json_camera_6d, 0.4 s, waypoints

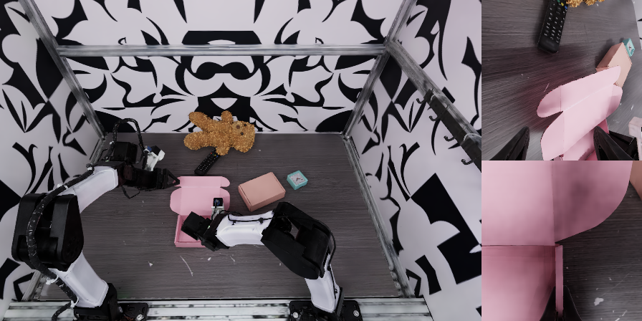R -73 246 900, 1 15 99, 100 0 -1, 5. L -247 78 907, 61 19 77, 79 -15 -59, 66. Camera 878, 1 -63 -78
{"right": {"position": [-0.073, 0.246, 0.900], "rotation": [0.000, -0.989, 0.147, 1.000, -0.002, -0.009], "gripper": 0.005}, "left": {"position": [-0.247, 0.078, 0.907], "rotation": [-0.001, -0.969, 0.246, 0.792, -0.151, -0.592], "gripper": 0.066}}

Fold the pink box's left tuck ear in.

{"right": {"position": [-0.074, 0.244, 0.898], "rotation": [0.010, -0.989, 0.145, 1.000, 0.009, -0.009], "gripper": 0.000}, "left": {"position": [-0.247, 0.080, 0.910], "rotation": [-0.001, -0.967, 0.253, 0.792, -0.155, -0.591], "gripper": 0.066}}
